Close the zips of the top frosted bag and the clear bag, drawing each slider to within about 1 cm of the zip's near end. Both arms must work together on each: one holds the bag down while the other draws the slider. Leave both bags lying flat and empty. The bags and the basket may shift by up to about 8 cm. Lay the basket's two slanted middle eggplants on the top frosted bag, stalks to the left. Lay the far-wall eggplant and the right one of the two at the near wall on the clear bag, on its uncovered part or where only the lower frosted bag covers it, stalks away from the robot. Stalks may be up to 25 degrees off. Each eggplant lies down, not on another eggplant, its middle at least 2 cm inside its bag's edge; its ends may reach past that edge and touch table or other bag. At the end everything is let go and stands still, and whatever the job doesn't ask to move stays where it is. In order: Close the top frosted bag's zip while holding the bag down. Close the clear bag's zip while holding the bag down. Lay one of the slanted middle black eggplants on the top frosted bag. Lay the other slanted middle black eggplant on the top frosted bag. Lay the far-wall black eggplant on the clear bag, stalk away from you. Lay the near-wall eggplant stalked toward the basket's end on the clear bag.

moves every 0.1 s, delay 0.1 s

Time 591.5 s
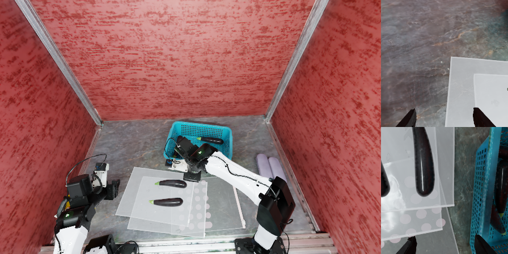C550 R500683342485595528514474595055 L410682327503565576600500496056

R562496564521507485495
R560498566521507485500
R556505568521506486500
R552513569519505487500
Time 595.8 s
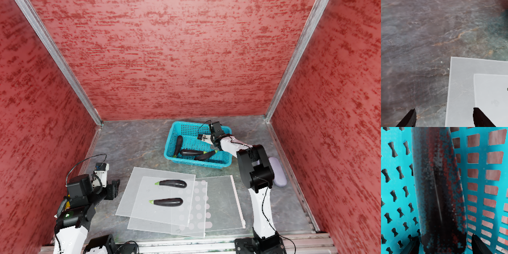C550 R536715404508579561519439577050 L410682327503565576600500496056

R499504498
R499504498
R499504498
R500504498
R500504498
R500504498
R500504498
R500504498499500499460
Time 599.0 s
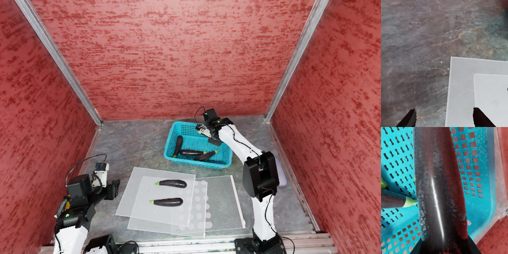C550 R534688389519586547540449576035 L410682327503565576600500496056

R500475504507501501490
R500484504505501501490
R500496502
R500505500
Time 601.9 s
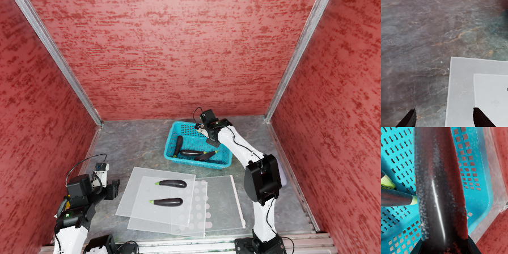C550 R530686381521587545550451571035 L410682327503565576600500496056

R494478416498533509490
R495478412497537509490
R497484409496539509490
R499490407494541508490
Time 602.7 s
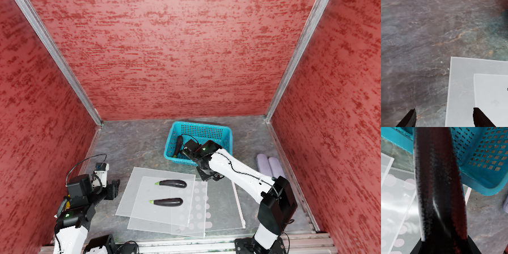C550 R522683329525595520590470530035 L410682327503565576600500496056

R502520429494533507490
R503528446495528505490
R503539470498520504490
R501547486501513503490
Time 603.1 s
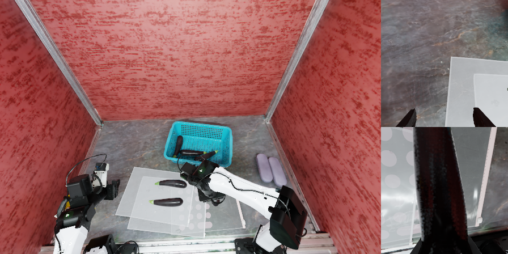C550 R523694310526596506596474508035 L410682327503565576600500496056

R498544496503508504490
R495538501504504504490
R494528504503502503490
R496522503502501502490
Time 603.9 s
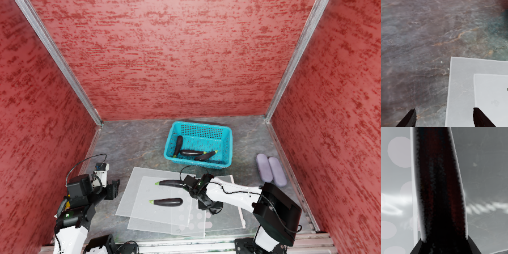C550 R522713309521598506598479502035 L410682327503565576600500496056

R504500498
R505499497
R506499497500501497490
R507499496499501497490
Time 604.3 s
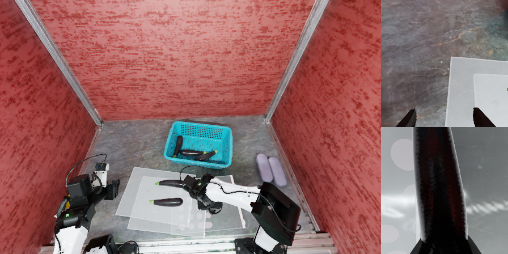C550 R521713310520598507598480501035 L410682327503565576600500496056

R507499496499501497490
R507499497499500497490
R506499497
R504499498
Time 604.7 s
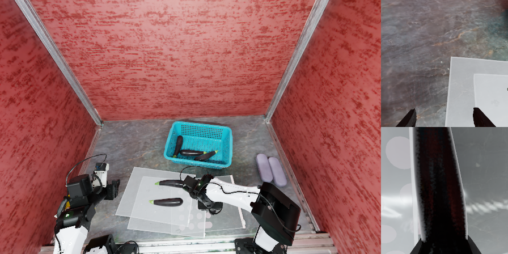C550 R522713309521597506598478501035 L410682327503565576600500496056

R503499499
R502499500
hold
hold
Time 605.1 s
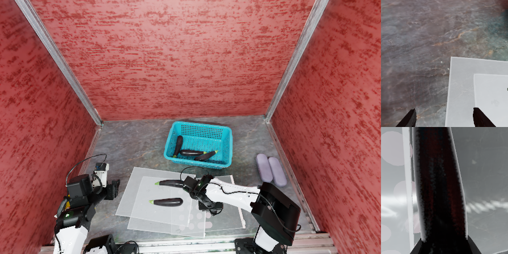C550 R523713309523597506597477501035 L410682327503565576600500496056

hold
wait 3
R499503501
R499506501
R499506501501500500521
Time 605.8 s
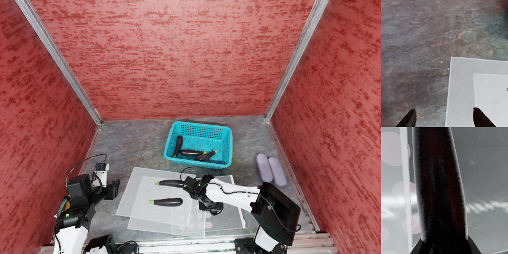C550 R524713308524597506597476501035 L410682327503565576600500496056

R497504502501500501521
R496503503501500501519
R496503503
R496503503
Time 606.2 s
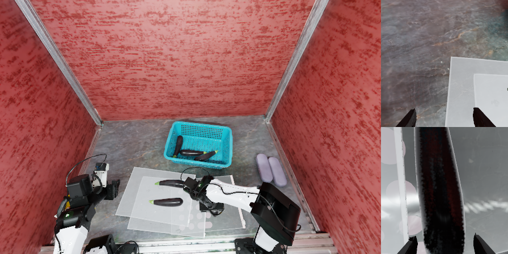C550 R524714308524597506597476501054 L410682327503565576600500496056

R496503503
R495496502
R494489502500501501500
R490469501500502502500
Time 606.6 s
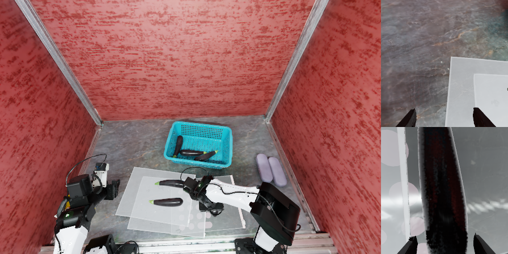C550 R523714308524597506597476501054 L410682327503565576600500496056

R486450501500503502500
R483430499499505503500
R485418495498506503500
R492422498497509505500
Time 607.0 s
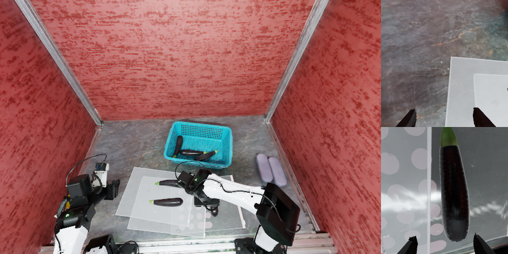C550 R515697312519598508598481497054 L410682327503565576600500496056

R498432502497511507500
R506453518495518510500
R509467536493524513500
R508482556491531516500
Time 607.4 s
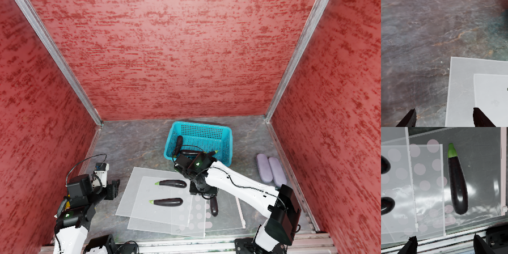C550 R513680319510599506598492482054 L410682327503565576600500496056

R503493566489533518500
R498499572489534521500
R496499573491534523500
R494497570493533525495
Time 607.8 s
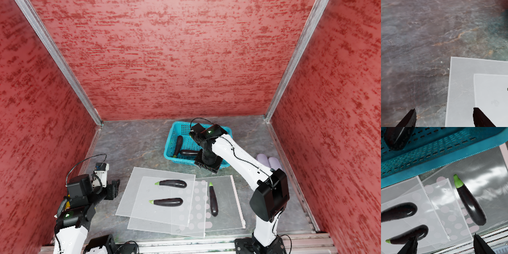C550 R515680344494600497585504447054 L410682327503565576600500496056

R493497568494532525495
R491508555492527520500
R489519545490522516500
R488535526490514511500
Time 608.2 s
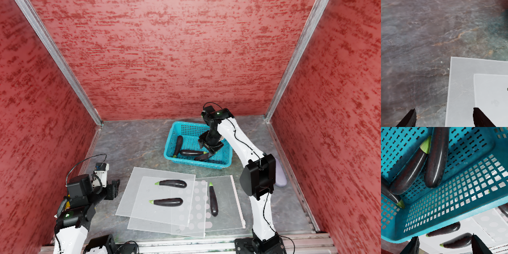C550 R514683366476597497563513424050 L410682327503565576600500496056

R487544514492509507500
R490536508496505506500
R491528508499503505500
R491515509501502505500
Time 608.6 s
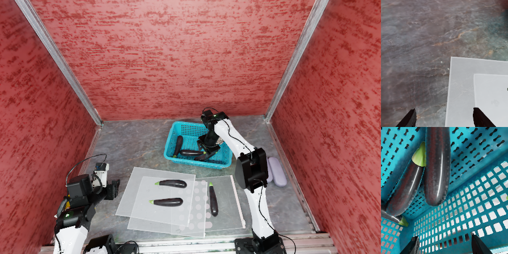C550 R513696367474596491557508418050 L410682327503565576600500496056

R493507508501501505500
R494503506501501504500
R496503503500500504500
R496503502499500503500
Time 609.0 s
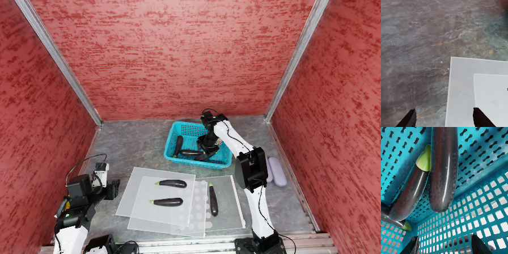C550 R512697369472596493556510418050 L410682327503565576600500496056

R497503501499500503500
R496502501
R497501501
hold
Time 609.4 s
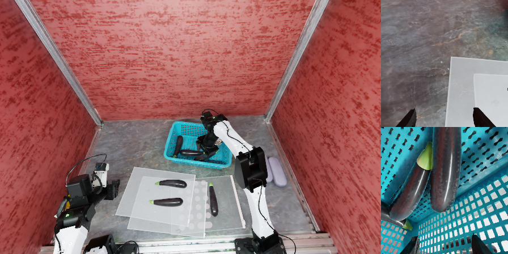C550 R511698369470595492556510418050 L410682327503565576600500496056

hold
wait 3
R503500502501500497500
R505501503502501494500
R510502507506501487500
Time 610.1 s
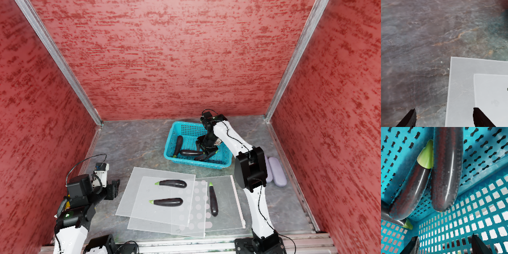C550 R511698369470595491556510418050 L410682327503565576600500496056

R515502511509502480500
R520502516513503471500
R523502519516503466500
R527503521518504462495
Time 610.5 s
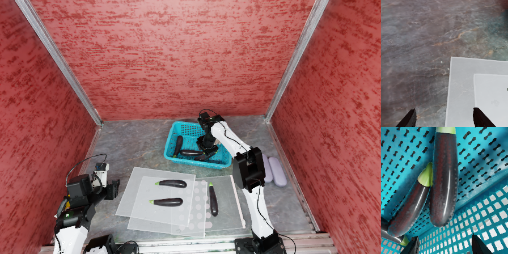C550 R514700372491600501557506418050 L410682327503565576600500496056

R532502522519504460495
R533501524519505461500
R533500525519505463500
R527505522516504471500
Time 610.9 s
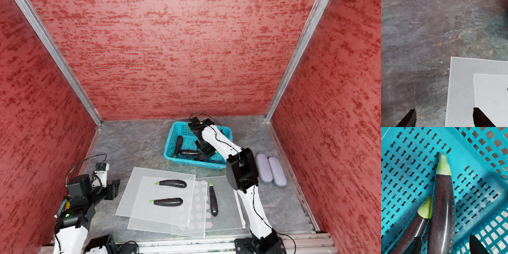C550 R521705376525596515556498417046 L410682327503565576600500496056

R523510518513503479500
R517514514510502486500
R514519509507502491500
R509518508505501494500
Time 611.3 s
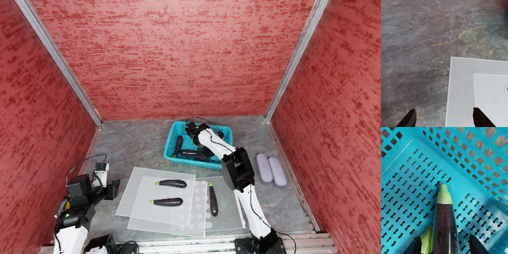C550 R525710380538590522555497416046 L410682327503565576600500496056

R508517507505501495500
R506513507505500496500
R506511505504500496500
R505505505503500496500
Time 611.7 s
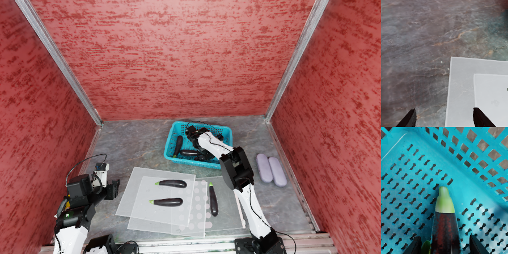C550 R526716380539589523555498416046 L410682327503565576600500496056

R505501505503500496500
R505499503502500495500
R505498502502500496500
R506497502502500496500
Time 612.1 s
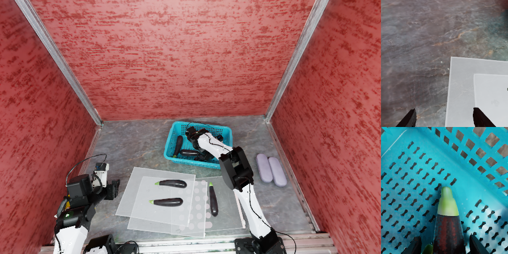C550 R525717381539589524555499416046 L410682327503565576600500496056

R506497502502500496500
R505497501502500496500
R504498500501500497500
R503499500
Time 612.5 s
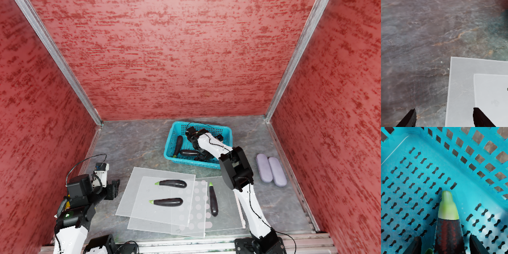C550 R527717381542587526555499416046 L410682327503565576600500496056

R502499500
hold
hold
hold
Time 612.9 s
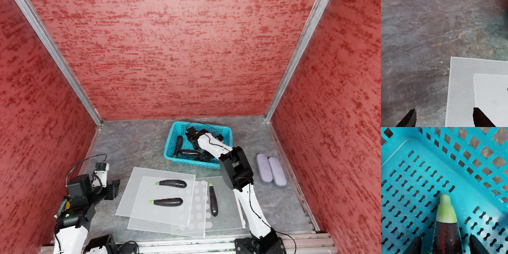C550 R527717381542587526555498416046 L410682327503565576600500496056

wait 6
R500499501
R501499501
R501499501500500500460
R501499501500500500460
R501499501500500500471
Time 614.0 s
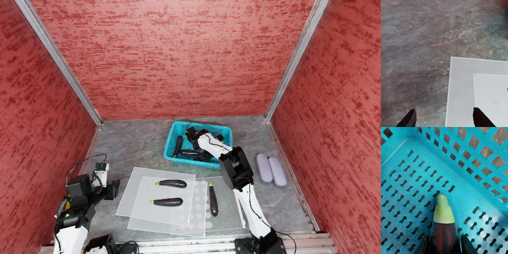C550 R527717381542587526555498416028 L410682327503565576600500496056

R501499501500500500472
R501499501500500500472
R501499501500500500472
R500493502502500501490
R500487503503500501490
R499473505506500502490
R498458507509500503490
R497438507509498503490
R496422506508496503490
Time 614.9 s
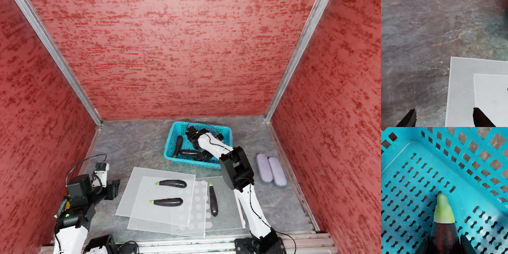C550 R527712382541587528555502416028 L410682327503565576600500496056

R496414500506493501490
R498414493504490500490
R503429474500484498490
R507443461499478497490
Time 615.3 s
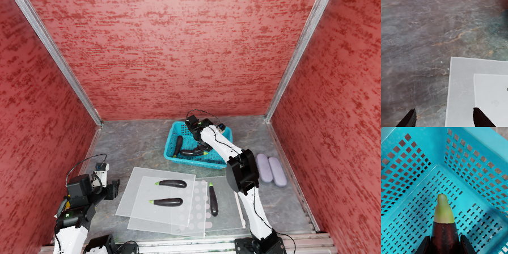C550 R526690383536586536560508421028 L410682327503565576600500496056

R510463443498469496490
R507476435499462498490
R503485435500457500490
R499487440502455503490
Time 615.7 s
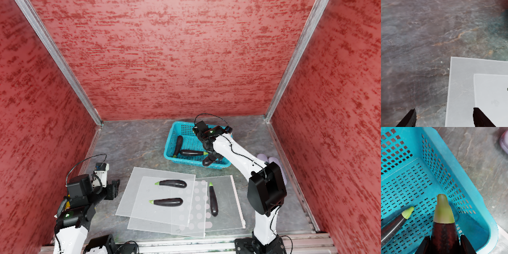C550 R535683359531587539582497442028 L410682327503565576600500496056

R497488443503454504490
R496490441502453503490
R494498447502456503490
R493507452501460502490
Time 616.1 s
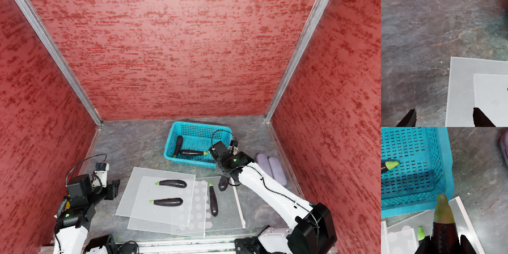C550 R540681337512587547598498481028 L410682327503565576600500496056

R492525467500469502490
R490537478500476502490
R487551492501485503490
R485557501503490505490
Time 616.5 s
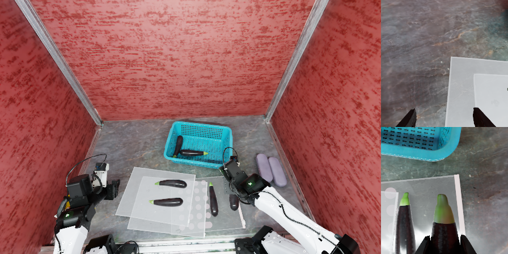C550 R543694325504590544600494504028 L410682327503565576600500496056

R483547509506493506490
R481535514507495508490
R480520517509496508490
R480512516508497508490
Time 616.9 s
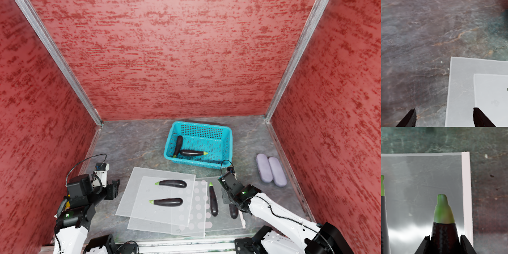C550 R543711324503590543599493507028 L410682327503565576600500496056

R483509513507497507490
R485508510506497507490
R487504508505498506490
R488500507504498505490
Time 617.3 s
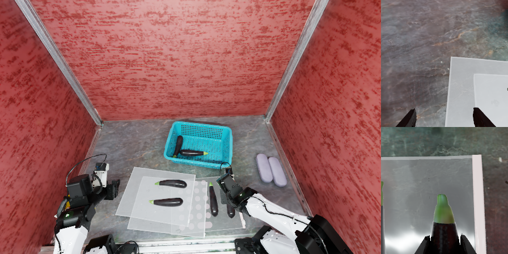C550 R542715326501589546600495508028 L410682327503565576600500496056

R488497507503498505490
R489497505503498505490
R490497504502498505490
R490497504502498504490
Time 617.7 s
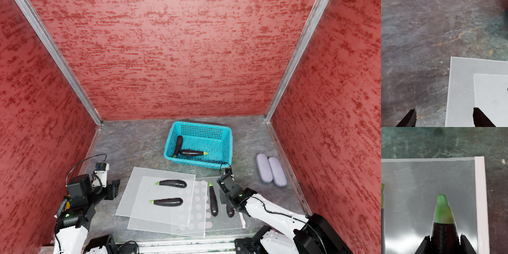C550 R541715326500588547600496508028 L410682327503565576600500496056

R491498503502498504490
R494499502501498503490
R496499501
hold
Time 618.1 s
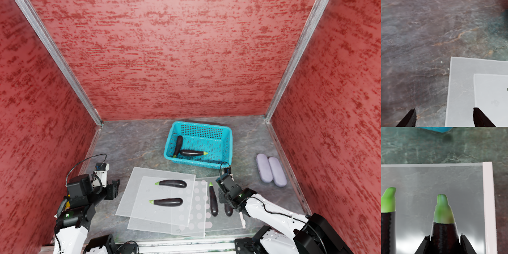C550 R539714327496587548599499510028 L410682327503565576600500496056

hold
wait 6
R501504499
R501507499
R501507500500501500521
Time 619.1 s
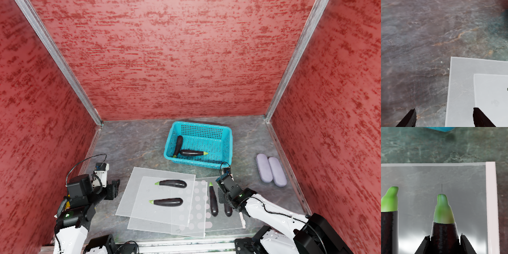C550 R539715327496588548599499511028 L410682327503565576600500496056

R500504502500501500521
R499501503501501500519
R499500502
hold
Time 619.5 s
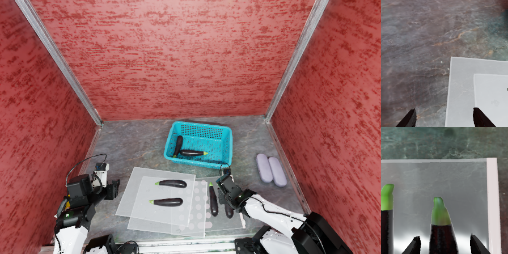C550 R539716327496588548599499511047 L410682327503565576600500496056

hold
R500494500
R501488499
R501469497
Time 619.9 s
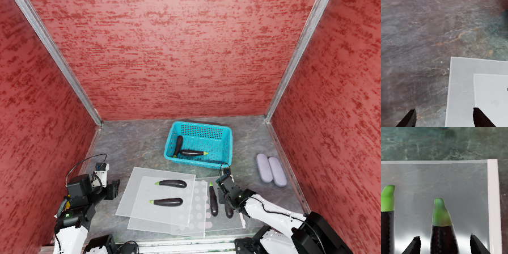C550 R539715326496588547599499511047 L410682327503565576600500496056

R501451496
R510437497500502500509
R523437493496503499509
R541452488491505497517
